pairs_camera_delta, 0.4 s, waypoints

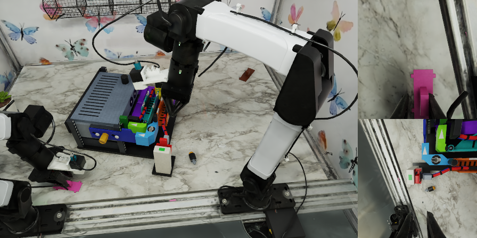R -14 -23 646, -19 75 63, 18 -60 78, 21. L -325 174 748, 34 67 66, -15 73 -67, 27. Camera 685, -1 -69 -72

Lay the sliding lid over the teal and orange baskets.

R: position x=+0 y=+0 z=+0 grip=-1 | L: position x=-1 y=+11 z=-2 rotation rx=-1.1 ry=+0.7 rz=+0.7 grip=-1
